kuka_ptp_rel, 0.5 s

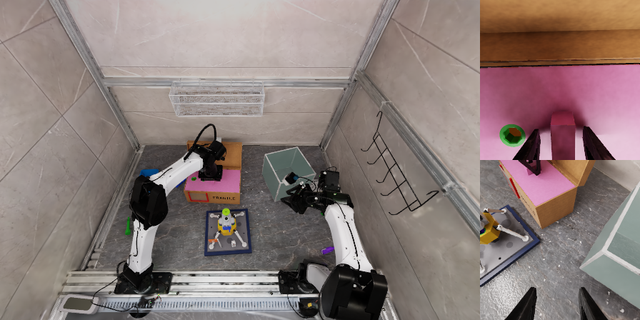R joints -11 64 51 -48 -43 -52, 271 -245 203, 48 60 -64, 78 -62 0, 41. L joints -32 124 111 -63 -8 -29, 416 71 123, 26 -2 -97, -5 -100 1, 41. Camera -131 -48 905, 65 -1 -76, 0 -100 1

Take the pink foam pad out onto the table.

R: GRIP(39.9)
L: PTP_REL {A1 -0.01, A2 0.07, A3 0.06, A4 -0.08, A5 -0.03, A6 -0.32}
L: GRIP(25.3)
